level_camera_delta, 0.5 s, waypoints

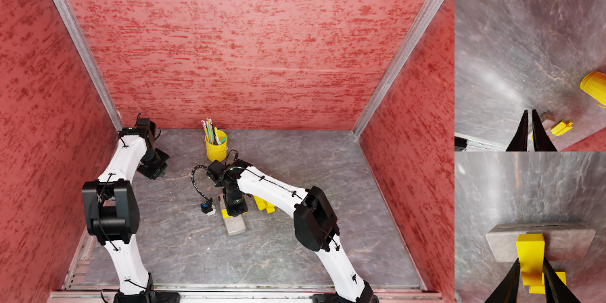R 35 826 398, 2 100 1, -27 -1 96, 29. L -235 759 509, 11 99 13, 55 -17 81, 5. Camera 888, 1 78 63, 100 -1 0

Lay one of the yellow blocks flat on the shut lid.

R499505495499499500493 L500500500500500500499
